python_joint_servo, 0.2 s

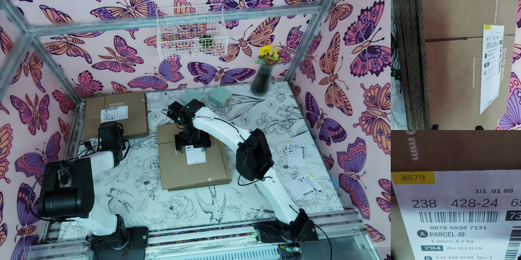R joints 45 139 130 -83 -3 41, 320 28 84, -7 2 -100, 8 -100 -2, 94. L joints 3 95 39 20 -15 -92, 417 371 79, 75 29 -59, 59 7 80, 30. Camera -82 12 876, 53 0 -85, -4 -100 -3
right.servo_j([0.790, 2.423, 2.268, -1.447, -0.044, 0.710])
right.gripper.move(0.094)
left.servo_j([0.060, 1.661, 0.674, 0.346, -0.255, -1.604])
left.gripper.move(0.030)

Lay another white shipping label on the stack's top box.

right.servo_j([0.793, 2.367, 2.269, -1.426, -0.052, 0.713])
right.gripper.move(0.095)
left.servo_j([0.061, 1.620, 0.628, 0.307, -0.252, -1.608])
